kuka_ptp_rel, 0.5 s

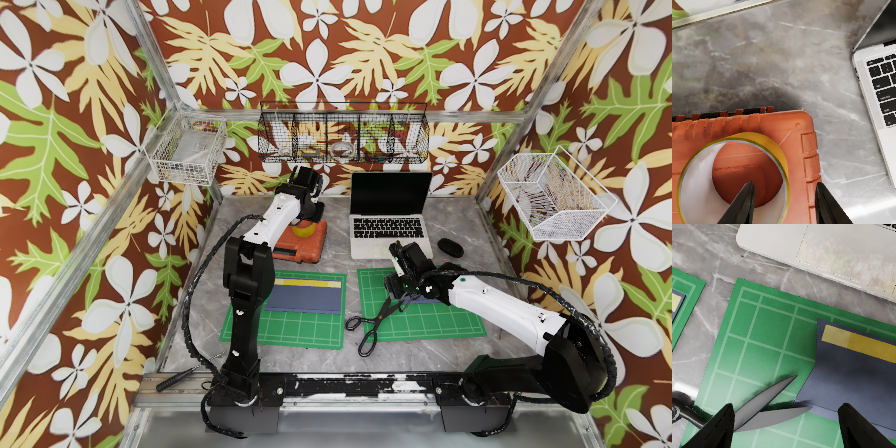R joints 37 78 52 -35 7 14, 273 -124 114, 46 17 -87, 35 -94 0, 68. L joints -17 126 116 -51 0 -2, 518 144 141, 46 -14 -88, -27 -96 1, 41. Camera -115 68 878, 63 -1 -78, 0 -100 1

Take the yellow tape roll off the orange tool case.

R: PTP_REL {A1 -0.03, A2 -0.04, A3 -0.05, A4 0.27, A5 0.13, A6 0.05}
R: GRIP(67.9)
L: PTP_REL {A1 -0.11, A2 4.02, A3 0.21, A4 0.71, A5 -0.26, A6 0.00}
L: GRIP(40.3)
